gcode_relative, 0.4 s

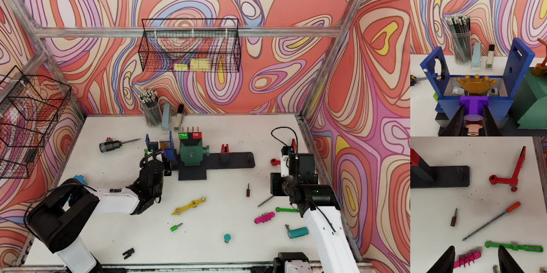R 257 -309 184, 62 -1 -79, -1 -100 0, 50. L 406 121 131, 97 4 -25, 4 -100 -1, 20. Camera -129 -56 880, 64 0 -77, -1 -100 0

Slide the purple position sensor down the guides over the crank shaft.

T1 G91 G1 X0.0 Y0.0 Z0.0 A0.0 B0.0 C0.0 S50.3
T2 G91 G1 X0.2 Y1.4 Z-0.9 A0.1 B-0.1 C0.4 S33.5
